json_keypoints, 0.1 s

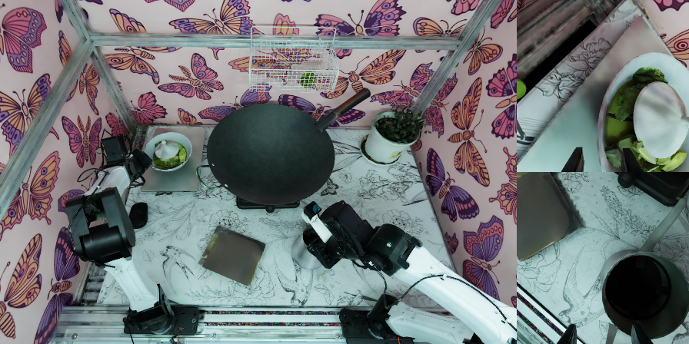R 168 -116 193, 31 35 -88, 64 -77 -8, 39. L 487 447 100, 68 3 -73, 55 -68 48, 28. Camera -92 47 937, 55 0 -84, 2 -100 2
{"right": {"points": [131.0, -157.6, 299.1, 149.7, -93.1, 195.5, 187.0, -138.2, 190.7]}, "left": {"points": [405.7, 442.8, 188.2, 500.5, 430.6, 111.8, 474.0, 463.2, 88.7]}}

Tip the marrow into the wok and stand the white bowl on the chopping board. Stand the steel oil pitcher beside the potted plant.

{"right": {"points": [140.7, -143.9, 267.0, 159.8, -80.1, 163.0, 196.7, -124.8, 158.6]}, "left": {"points": [426.4, 447.5, 161.0, 522.6, 433.4, 86.6, 497.4, 467.1, 63.3]}}
